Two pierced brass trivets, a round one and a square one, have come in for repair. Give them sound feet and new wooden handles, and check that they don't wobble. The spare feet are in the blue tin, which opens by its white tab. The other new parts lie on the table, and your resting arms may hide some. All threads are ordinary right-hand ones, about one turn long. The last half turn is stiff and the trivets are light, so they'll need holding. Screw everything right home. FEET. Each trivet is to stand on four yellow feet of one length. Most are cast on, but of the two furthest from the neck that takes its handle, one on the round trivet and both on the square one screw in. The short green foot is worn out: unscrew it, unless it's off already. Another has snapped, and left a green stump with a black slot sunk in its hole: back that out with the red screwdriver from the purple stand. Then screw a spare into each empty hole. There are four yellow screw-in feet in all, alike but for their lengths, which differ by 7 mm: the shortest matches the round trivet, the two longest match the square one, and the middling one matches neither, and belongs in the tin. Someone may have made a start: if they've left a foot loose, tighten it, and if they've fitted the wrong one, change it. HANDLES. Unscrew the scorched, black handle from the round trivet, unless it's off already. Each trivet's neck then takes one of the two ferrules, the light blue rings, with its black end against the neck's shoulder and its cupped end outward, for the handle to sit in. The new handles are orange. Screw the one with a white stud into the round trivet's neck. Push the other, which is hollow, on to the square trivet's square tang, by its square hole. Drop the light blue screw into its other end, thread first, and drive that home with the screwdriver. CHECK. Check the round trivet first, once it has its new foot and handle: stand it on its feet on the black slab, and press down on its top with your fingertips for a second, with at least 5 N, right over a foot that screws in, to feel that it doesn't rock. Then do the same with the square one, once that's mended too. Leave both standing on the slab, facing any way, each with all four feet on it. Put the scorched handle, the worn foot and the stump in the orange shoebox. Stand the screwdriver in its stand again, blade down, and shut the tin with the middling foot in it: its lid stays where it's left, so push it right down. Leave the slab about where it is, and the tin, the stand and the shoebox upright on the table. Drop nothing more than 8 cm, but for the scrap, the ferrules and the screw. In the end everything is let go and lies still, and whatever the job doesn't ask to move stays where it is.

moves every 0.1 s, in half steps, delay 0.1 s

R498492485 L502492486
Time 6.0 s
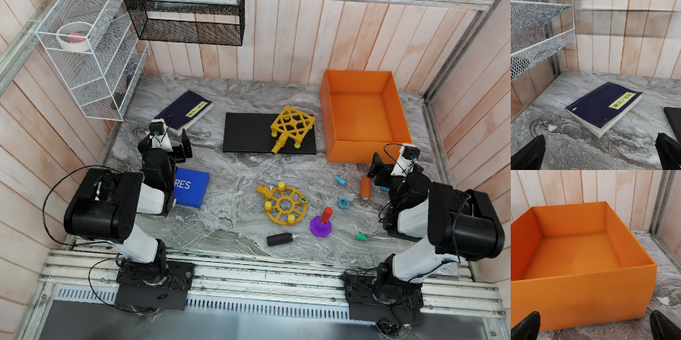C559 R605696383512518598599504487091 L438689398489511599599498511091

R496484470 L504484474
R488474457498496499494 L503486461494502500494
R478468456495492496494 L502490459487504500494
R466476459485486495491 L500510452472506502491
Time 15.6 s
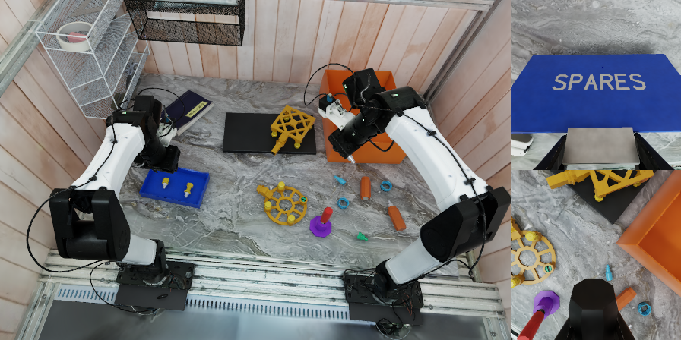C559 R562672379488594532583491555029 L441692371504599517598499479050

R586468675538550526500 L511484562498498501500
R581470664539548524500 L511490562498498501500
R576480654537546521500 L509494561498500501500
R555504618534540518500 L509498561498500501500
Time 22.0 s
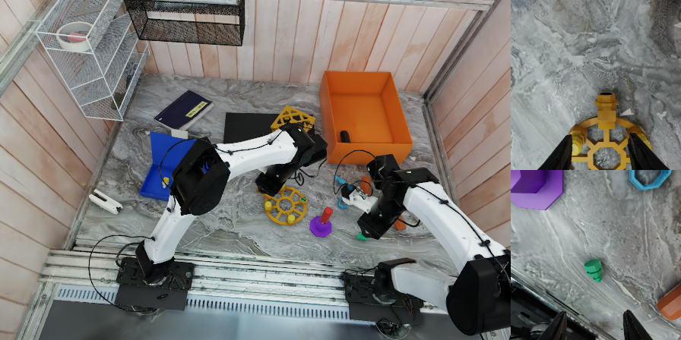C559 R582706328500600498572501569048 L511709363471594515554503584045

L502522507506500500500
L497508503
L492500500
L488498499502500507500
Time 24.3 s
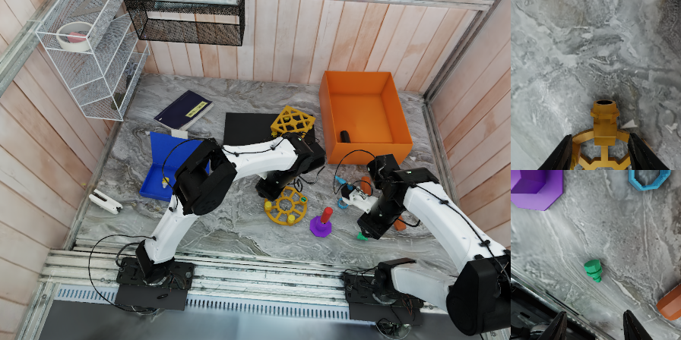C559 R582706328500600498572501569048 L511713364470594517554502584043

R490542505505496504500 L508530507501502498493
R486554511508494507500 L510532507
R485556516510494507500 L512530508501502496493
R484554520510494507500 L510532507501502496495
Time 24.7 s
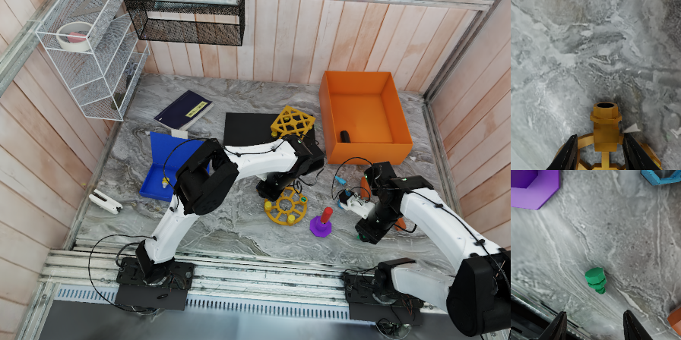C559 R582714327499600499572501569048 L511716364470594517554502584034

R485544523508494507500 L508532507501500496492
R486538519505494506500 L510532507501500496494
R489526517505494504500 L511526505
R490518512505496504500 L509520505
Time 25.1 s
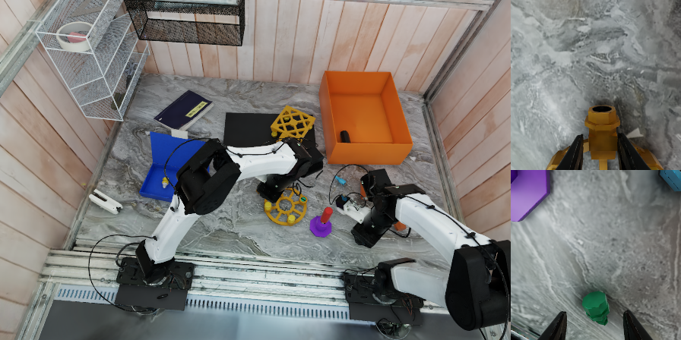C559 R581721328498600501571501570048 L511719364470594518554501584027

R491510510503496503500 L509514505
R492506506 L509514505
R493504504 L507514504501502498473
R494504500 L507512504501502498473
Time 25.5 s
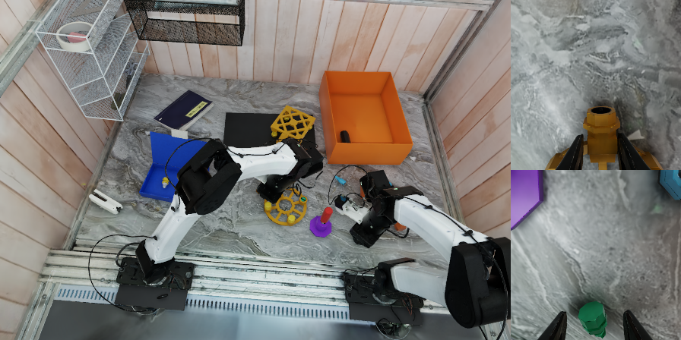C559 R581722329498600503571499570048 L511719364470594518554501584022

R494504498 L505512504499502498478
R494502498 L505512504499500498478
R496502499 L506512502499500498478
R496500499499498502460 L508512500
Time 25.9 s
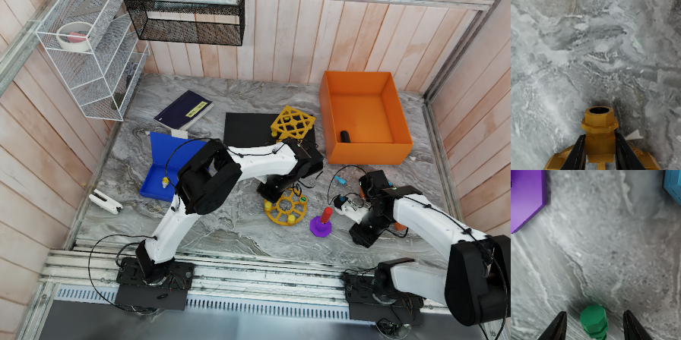C559 R580722329497600502570501571048 L511719364470594518554501584022

R498500499500500500460 L508512500
R500500500500500500473 L506512502
R500500500500500500481 L506510502
R502500501500500500481 L506510500
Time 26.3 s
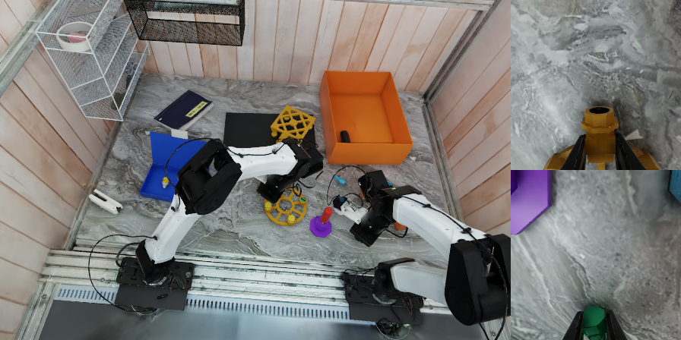C559 R580722329497600502570501572020 L511719364470594518554501584022

R502500501500500500481 L506510500
L506510500
L506510500
L506510500
L506510500
L506510500
L506510500
L506510500
L506510500
L506510502
L506510502
L506510500
L506510500
L506510500
R503480503 L506492500
R505460506 L506472500
R509434526504506501490 L506422500
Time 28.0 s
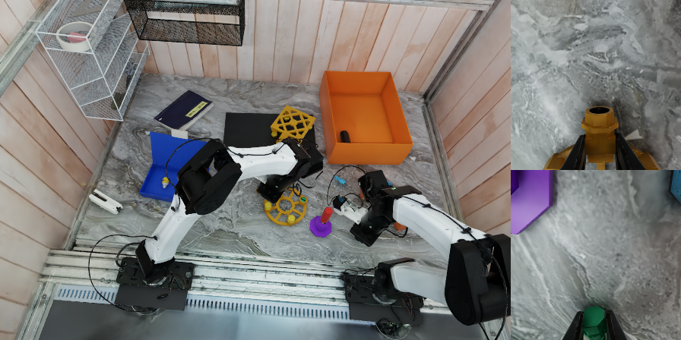C559 R580721329497600501569501572020 L511719364470594518554501584022

R511416541506510502490 L506370500
R514406573510520503490 L503344497495514488490
R515404592511528505490 L493340490491528481490
R516402617510538507490 L481370480488554469490
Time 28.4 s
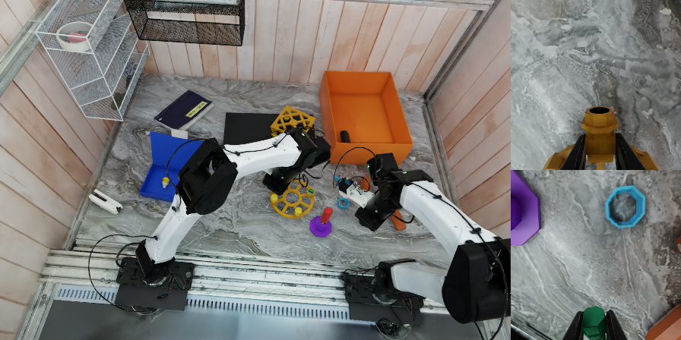C559 R581708341496600509575498567020 L516708366476595519558498581022

R516402630514544508490 L484384485490572455490
R515400640516548509490 L490402491499586446490
R517400641516550509490 L513412500510594438490
R518402639516550511490 L530418503523598436490
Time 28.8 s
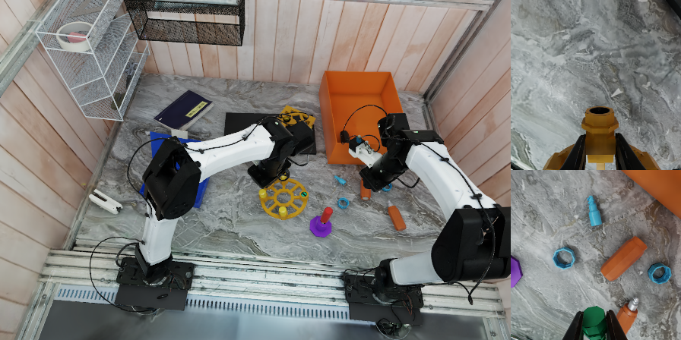C559 R584692365495598519587495550020 L510698363500599517581490558022

R518408637516550511490 L541418508534600433490
R519432627514548510490 L543414509548600435490
R521454621512546510490 L546406514558598436490
R526490618510544509490 L547400516571596437490
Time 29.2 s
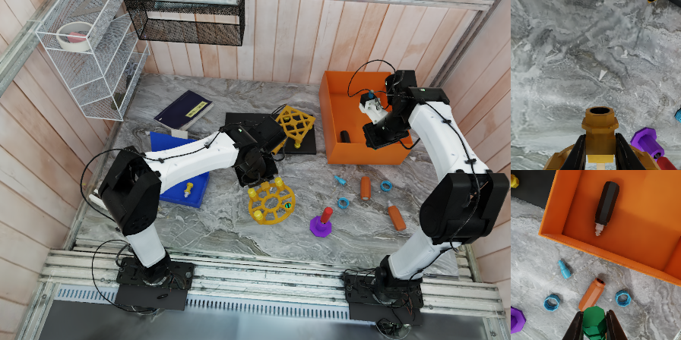C559 R586680388495596529595496530020 L509696362531593519593466515022

R531512622510544507490 L551394519576594439490
R536538625515546506490 L549392519586588442490
R539550637519546506490 L549386519594586444490
R535556616522540504490 L545382515601580446490
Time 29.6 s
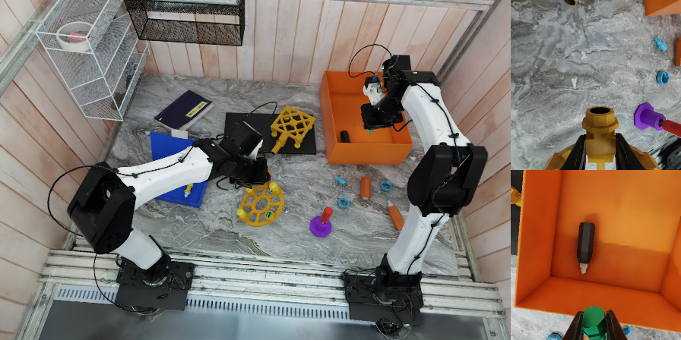C559 R589688405496595530599500511020 L511694362557578524581451467022

R529556598522532502490 L545376517607578448490
R523556565521524500490 L543370517615572450490
R519562543517516499490 L541366516619568451490
R516558530511512497490 L538364513624564453490
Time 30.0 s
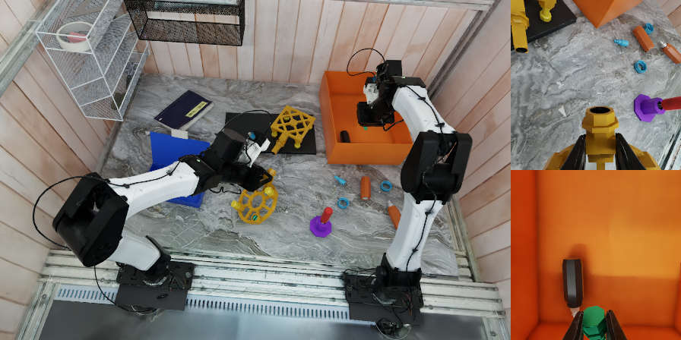C559 R591699414498594535600502501020 L513692362576559527555462426022

R515546527511510497490 L534360512628560454490
R514520529512508495490 L531358509634556456490
R515506525511508497490 L527358506638552457490
R514498523509508497520 L526366504637546461490
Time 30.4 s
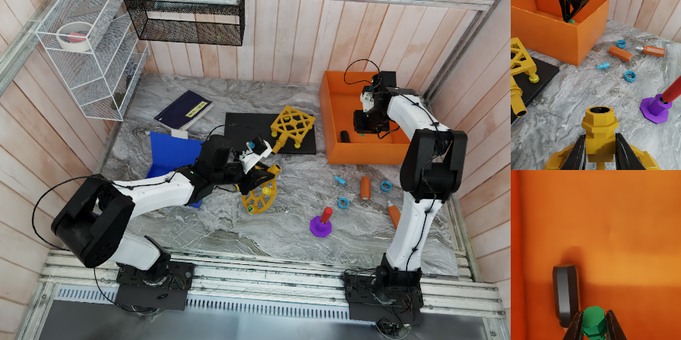C559 R591705415498593537600502500020 L515687364590535527530498405022

R514500517507508496520 L521372500635540465490
R513500514505508497517 L517374499627534466490
R513502512505508497500 L511376497618528468490
R512502510503506497500 L508386494596522470490
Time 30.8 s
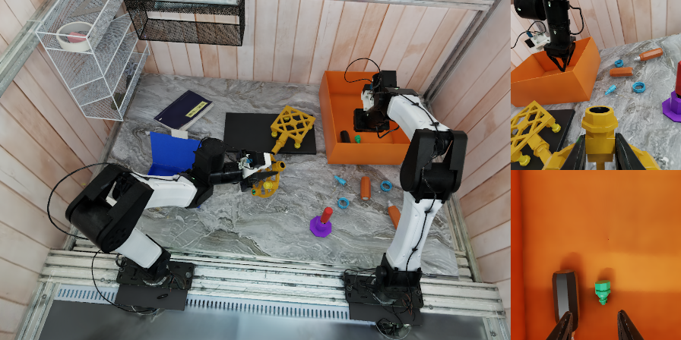C559 R591705417499592539600502499039 L518682365596516523515540410022

R508502507 L505396491578516475490
R505504504 L501408490559512478490
L498416491543508481490
L497426495534506483490
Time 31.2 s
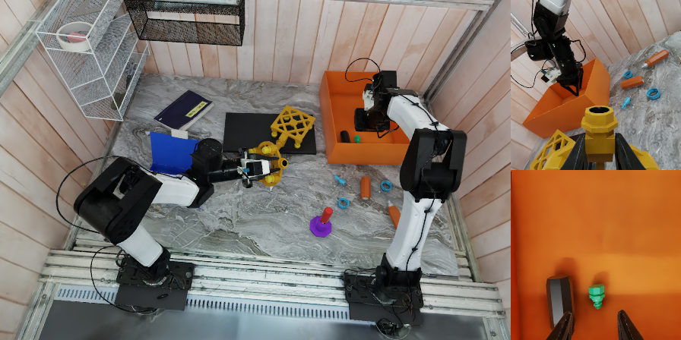C559 R593706418501592539600500497039 L519678364598506519512558420022

L497434495527504485490
L497434497525504485490
L497436497523504486490
L497440497520502487490
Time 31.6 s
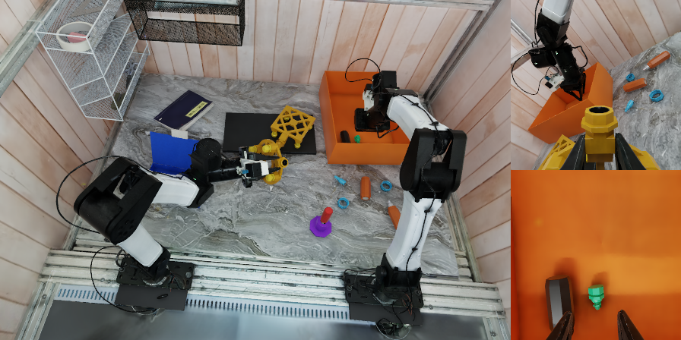C559 R593706418501592539600500496039 L519676364598504518512561422022

L499448498518502489490
L501456498515500490490
L501472502508500494490
L501486504
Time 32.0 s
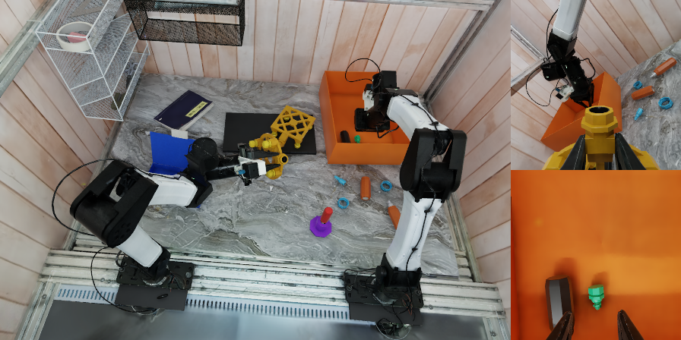C559 R593706418501592539600500496039 L518670364598498517515566427022

L501494504
hold
L501504502
L501504502
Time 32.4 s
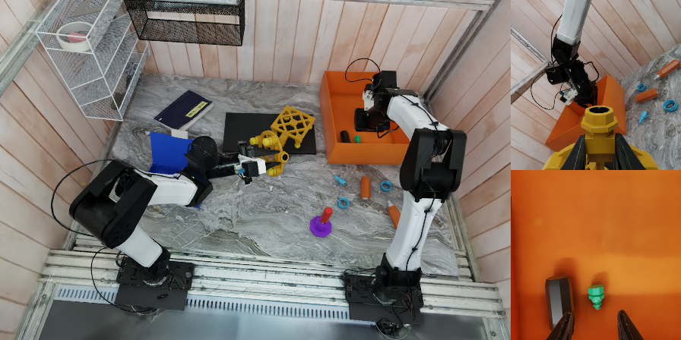C559 R593706418501592539600500496039 L519669364598497517515567427022

L501504502
L500506500
L500506500
L500506500
L500506500
L500504500
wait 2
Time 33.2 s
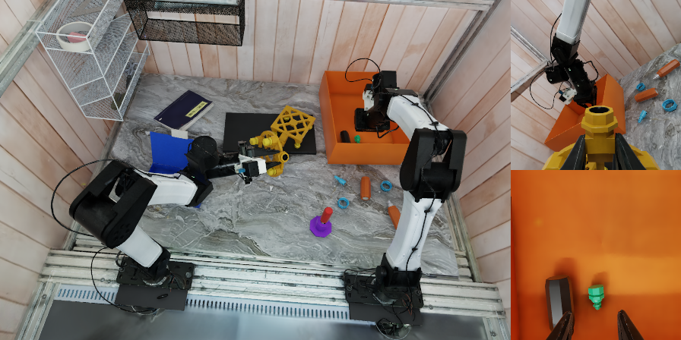C559 R593705418501592540600500496039 L519669364598497517515567427022

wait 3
R501480498
R501462498
R501418496
R500386492
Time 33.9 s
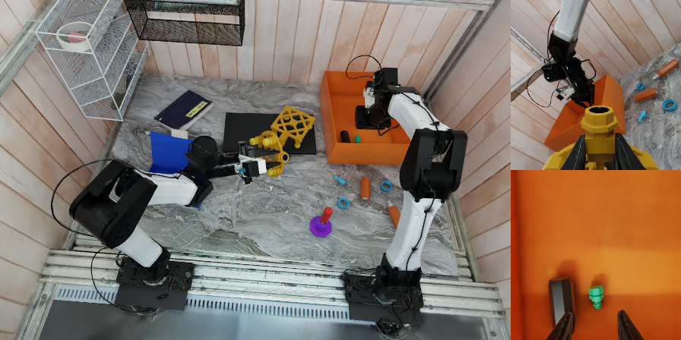C559 R593700419501591541600500496039 L519670364598497517515567427022

R503410476
R506452458494500500500
R521500402487500500508
R536502363489500501508
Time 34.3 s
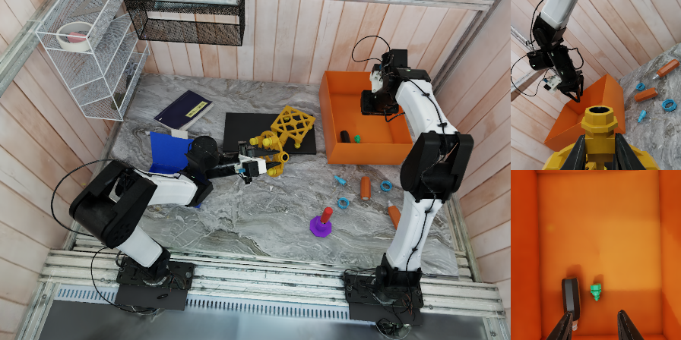C559 R594691417501592540600500496042 L519670364598497517515567427022

R547484347494510505508
R548460364504522507500
R535464394500544515506
R526484405489566524500
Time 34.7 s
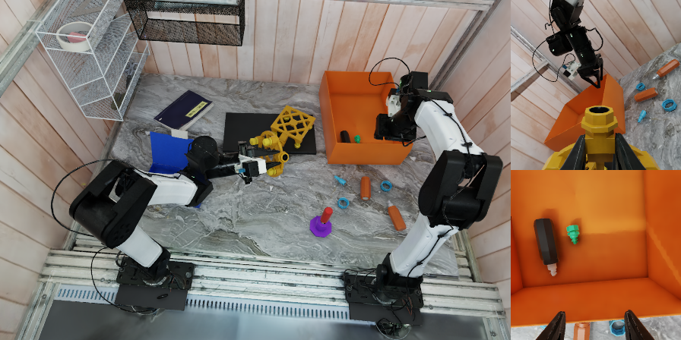C559 R603689393503594535599502485052 L519670364598497517515567427022

R517504413481578528506
R515522406474584530500
R513530406474584526500
R511532414476582524500
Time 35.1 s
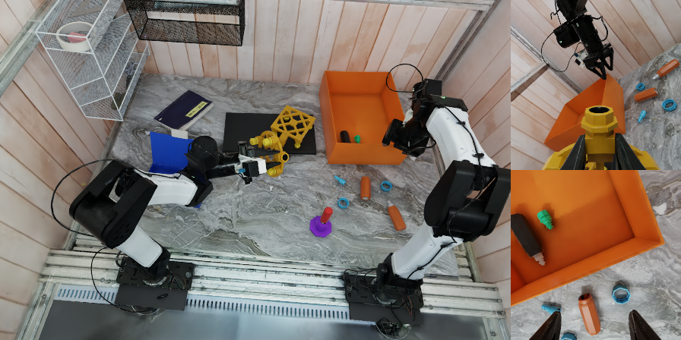C559 R607691383503597524585510448057 L519670364598497517515567427022

R507542427477582520500
R504550437478582519500
R502558451477584516500
R502570459475588514500
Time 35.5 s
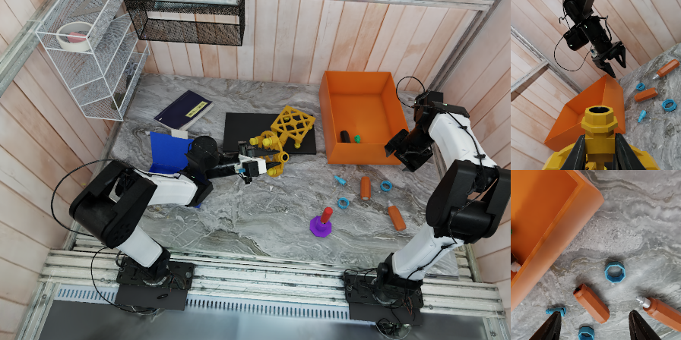C559 R608697376501599514558511419057 L519670364598497517515567427022

R500578465473584513500
R499578466472578509500
R501556475480562505500
R502538480485546502500
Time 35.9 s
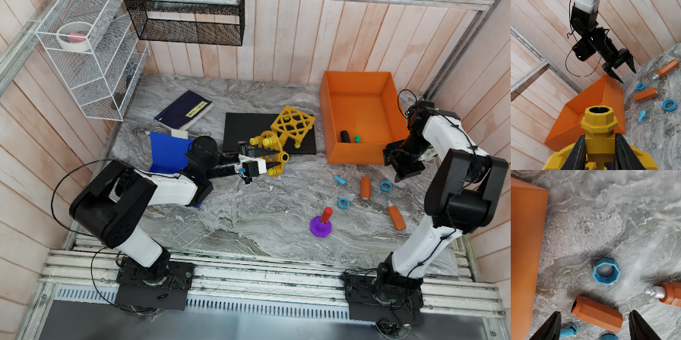C559 R608708374498600502524502403057 L519670364598497517515567427022

R502522480490530499500
R502516480492518500500
R502512478492510500500
R502512478492506500500
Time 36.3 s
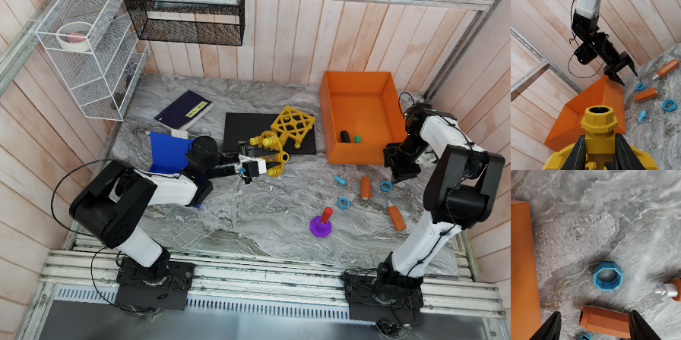C559 R608709374498600502513502401057 L519670364598497517515567427022

R500512477492504500500
R500512477492502500500
R500510479492502500500
R502506486494500498500
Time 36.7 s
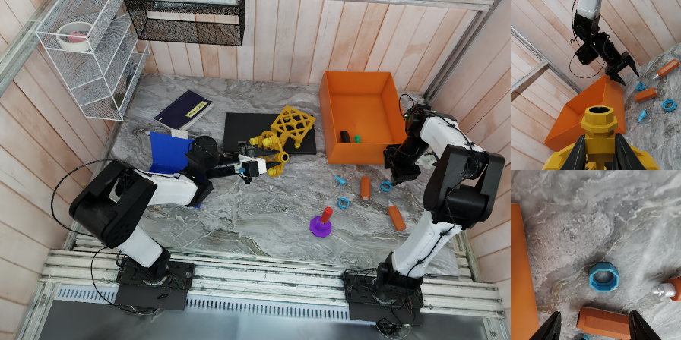C559 R608710373498600500511501401057 L519670364598497517515567427022

R501502490
R500502492
R500500492
R499498496
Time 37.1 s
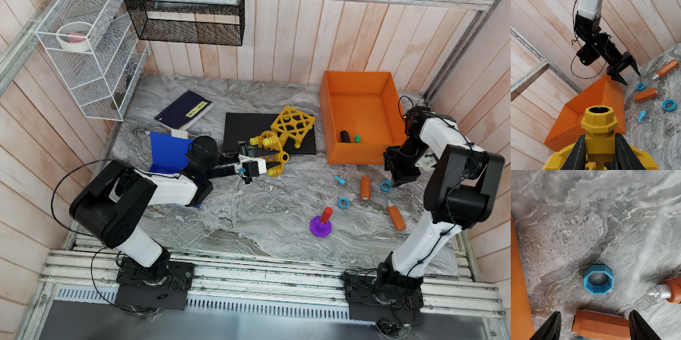C559 R608711372499600499511499401057 L519670364598497517515566427022

hold
hold
hold
hold
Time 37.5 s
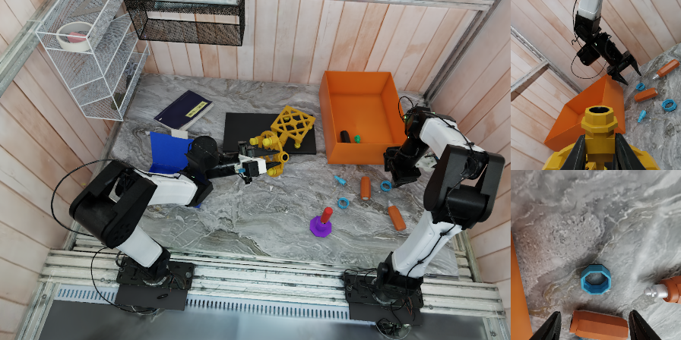C559 R608711371499600498511498401057 L519670364598497517515566427022

hold
R502510501
R504524501
R505542504
R508554509
R509554513
R510548515506498500500
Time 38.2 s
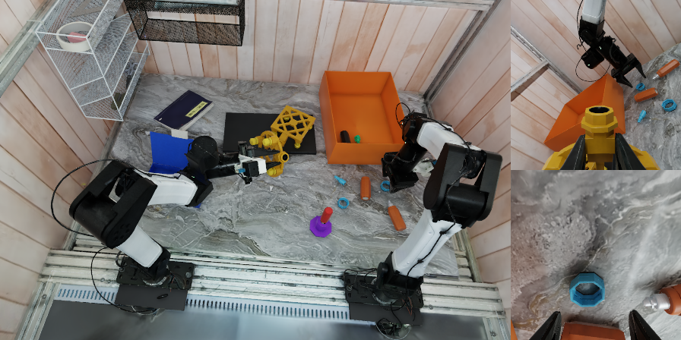C559 R608718369498600495511495401057 L519670364598497517515566427022

R509532519509498498500
R509524519509498498500
R505514518508498500500
R504510516506498500500
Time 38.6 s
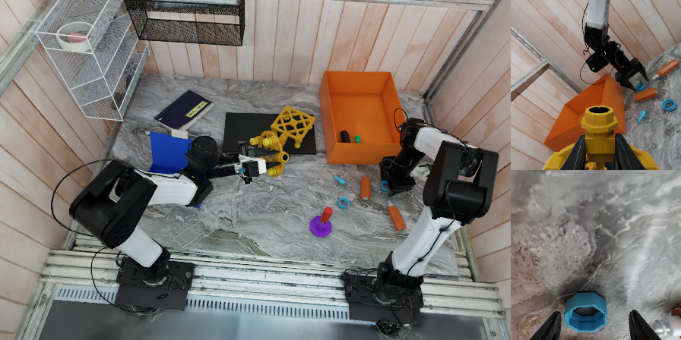C559 R609721370499600497511497401057 L519670364598497517515566427022

R505508512
R503508509
R502508509502498501495
R502508509502498501495
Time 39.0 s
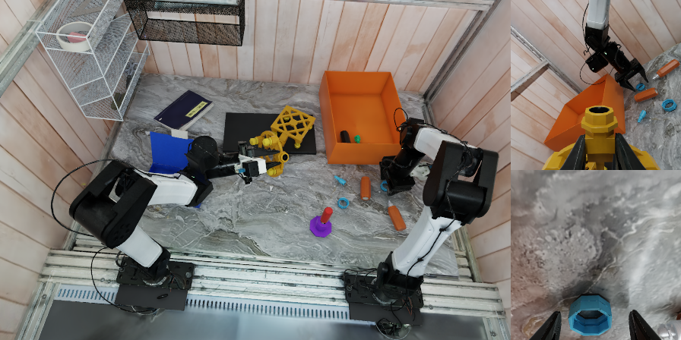C559 R609722371499600498511498401055 L519670364598497517515566427022

R502506507502498501492
R502502507502498501492
R501498504502500501492
R499498504502500501492
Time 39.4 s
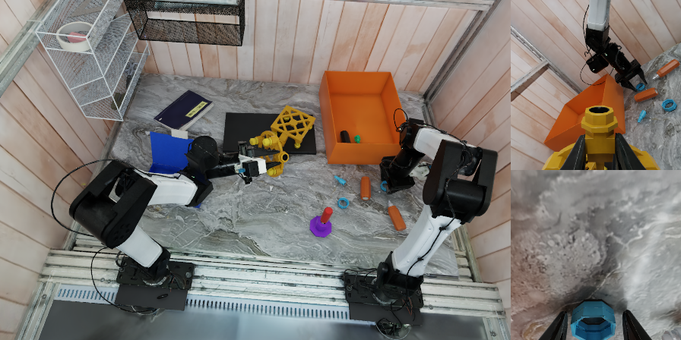C559 R609722371499600498511498401044 L519670364598497517515566427022

R499498502502500501492
R499498502502500501492
R498498501500500500492
R498498499500500500492
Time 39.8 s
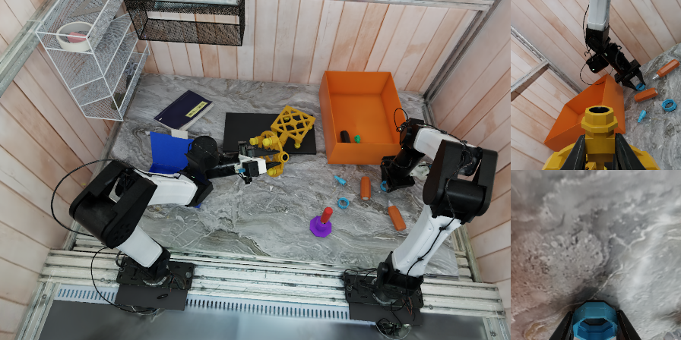C559 R610722371499600499512499401032 L519670364598497517515566427022

R498500499500500500492
R498498499500500500495
R498498499499500502495
R498500499499500502506
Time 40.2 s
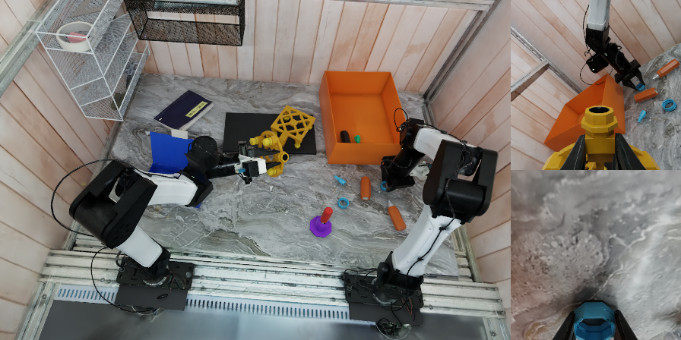C559 R610722371499600499512499401031 L519670364598497517515566427022

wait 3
R498480499
R498460499
R489434495504492499500
R482412491510482495500
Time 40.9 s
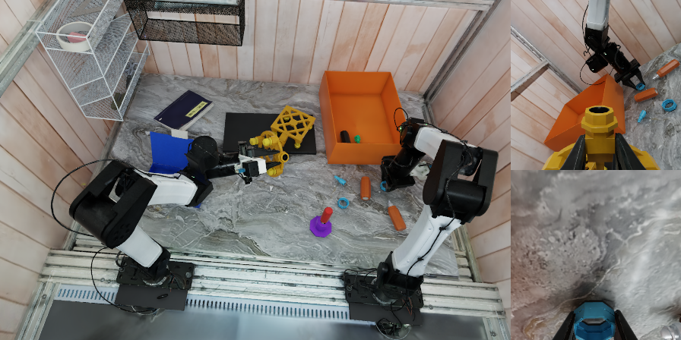C559 R609720371498600498512498401031 L519670364598497517515566427022

R453388469519458491500
R426376455527438487500
R400374435532420484500
R393380423533412480500
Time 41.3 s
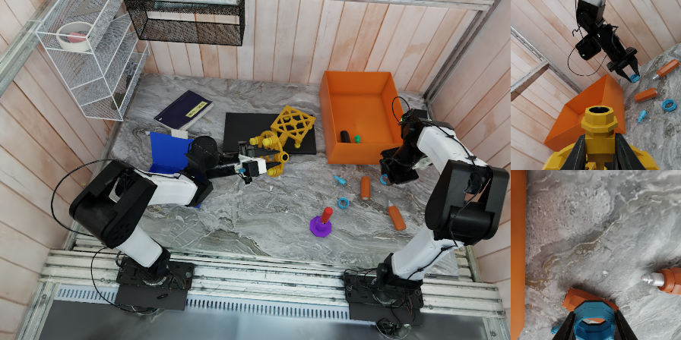C559 R598702366500599512537512408031 L519670364598497517515566427022

R396384421533410479500
R399388424535410479500
R402398436535416481500
R404410445533422480500
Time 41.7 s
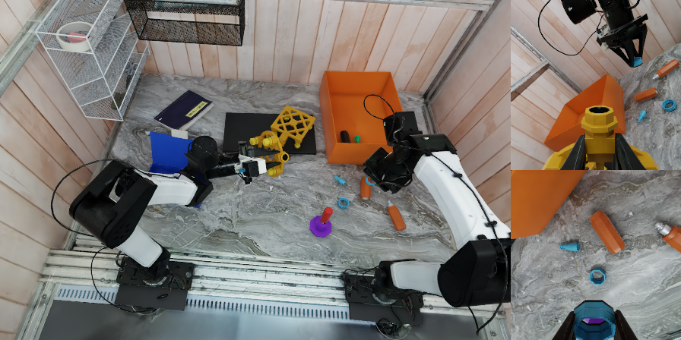C559 R579682354495595532576525440031 L519670364598497517515566427022

R397420468532428482500
R391418489538432484500
R378416512545432488500
R365416525550432492500
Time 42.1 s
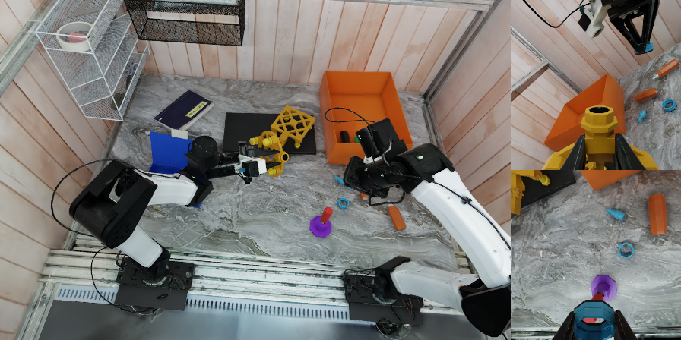C559 R559673347485590540595524481031 L519670364598497517515566427022

R353414540557430498500
R342412549560430503500
R353422555557440506500
R367430557552448509500
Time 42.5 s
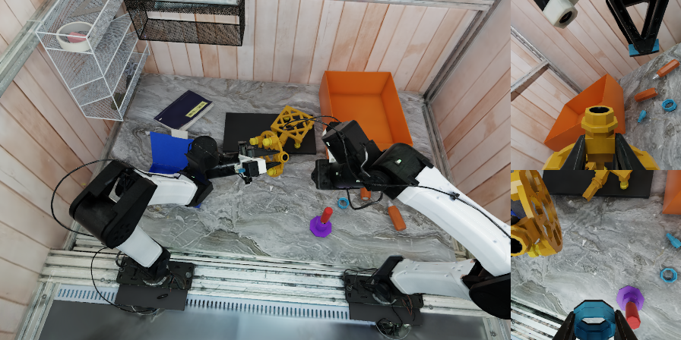C559 R536666349469583547595522524031 L519670364598497517515566427022

R405450555541468510500
R433464551530482511500
R455470541523492513500
R463472533519496514500
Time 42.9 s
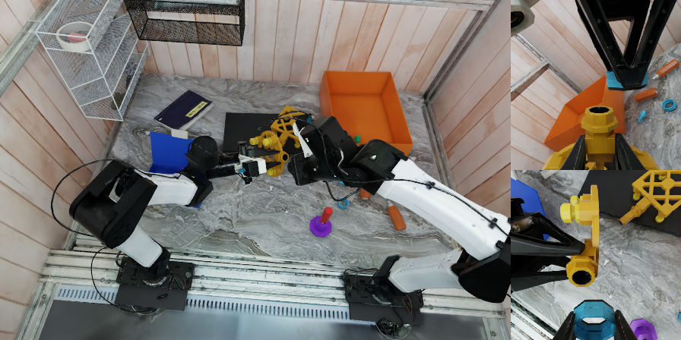C559 R526665355463578550590519538031 L519670364598497517515566427022

R472472525517498513500
R477476520514500510500
R483480516512500510500
R485482514510500509500
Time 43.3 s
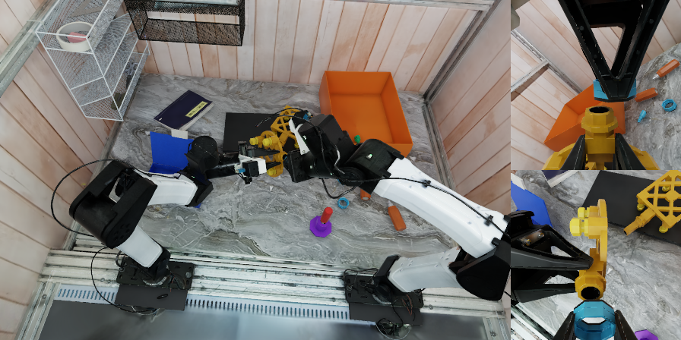C559 R524664356461576552590519539031 L519670364598497517515566427022

R485480514510500509500
R486482513510500507500
R488484511508500507500
R491488508507500504500
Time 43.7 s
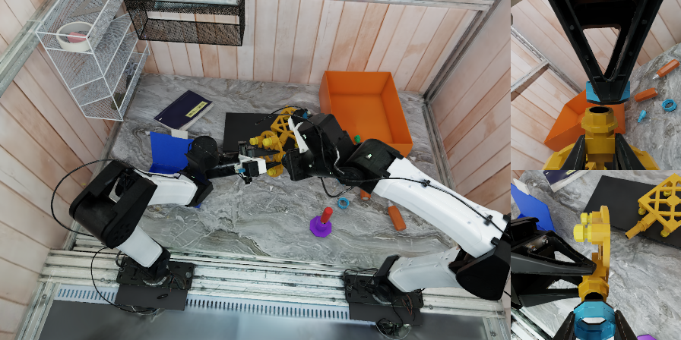C559 R523663358459573554589521540031 L519670364598497517515566427022

R497494503
hold
hold
hold
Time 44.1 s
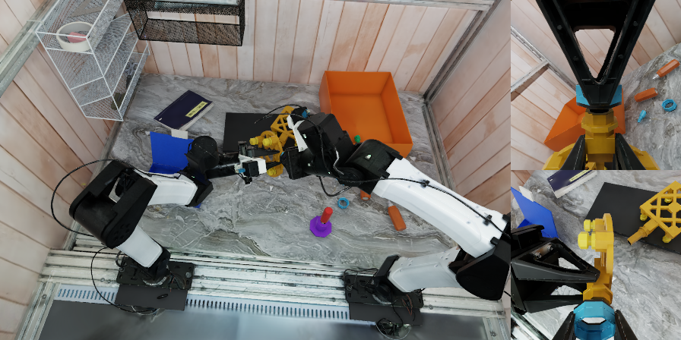C559 R522662358458572555589521541031 L519670364598497517515566427022

hold
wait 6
R504500501499502504500
R505500504496504507500
R503502503496504507500
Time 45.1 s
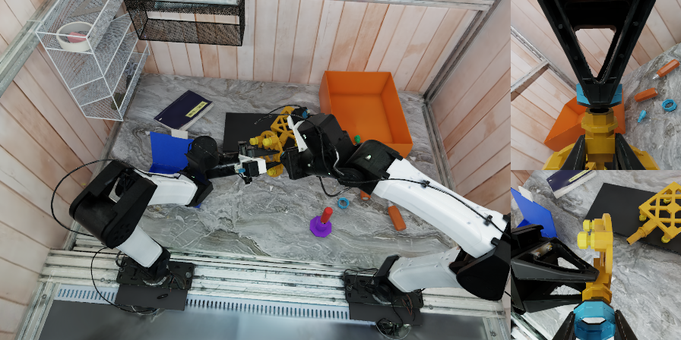C559 R523662358458572556589520540031 L519670364598497517515566427022

R501500504498502508500
R499498502498502508500
R499496504498502508500
R499494504498502506500
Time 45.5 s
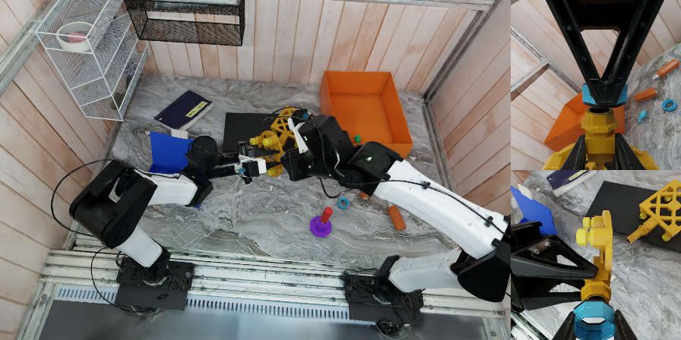C559 R523663358458572555589521541031 L519670364598497517515566427022

R499496504498502506500
R499496504
R497496503
hold
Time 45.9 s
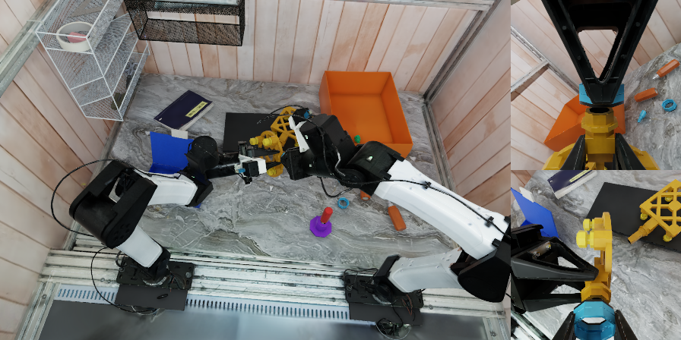C559 R523663358457571555589523540031 L519670364598497517515566427022

hold
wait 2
R501500502
R503502505498502499500
R503502505
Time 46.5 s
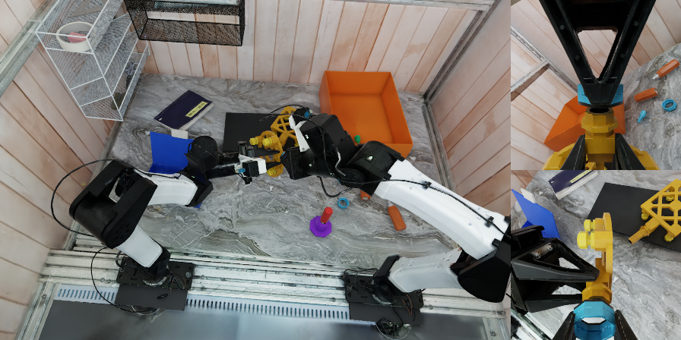C559 R523662358456571555589524539031 L519670364598497517515566427022

R501502504
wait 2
R499504504
R496506505
R494508507
R491512510
